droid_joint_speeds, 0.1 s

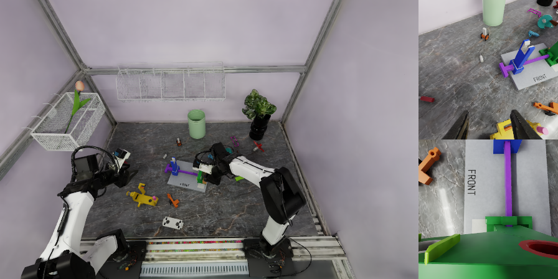R joints 31 99 64 -33 -23 -39, 294 -51 71, 10 51 -86, 97 -26 -4, 20. L joints 16 57 44 -36 36 35, 285 280 185, 67 -43 -61, -55 -84 -1, 46. Camera -117 -55 878, 63 -1 -77, -2 -100 0

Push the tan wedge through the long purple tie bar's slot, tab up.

[0.00, -0.27, 0.30, -0.44, -0.02, 0.13, 0.79, 0.00, 0.00, 0.00, 0.00, 0.00, 0.00, 0.50]
